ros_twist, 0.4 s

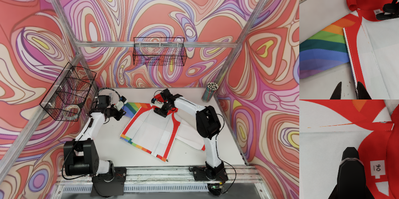R 415 -26 69, 20 33 -92, 85 -52 -1, 26. L 355 238 167, 51 -47 -72, -67 -74 1, 20. Camera -126 66 878, 64 -1 -77, -1 -100 0

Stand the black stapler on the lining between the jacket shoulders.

right_twist: {linear: {x: 0.001, y: 0.002, z: -0.027}, angular: {x: 0.00, y: 0.00, z: 0.01}}
right_gripper: {position: 0.016}
left_twist: {linear: {x: 0.000, y: 0.000, z: 0.000}, angular: {x: 0.00, y: 0.00, z: 0.00}}
left_gripper: {position: 0.020}
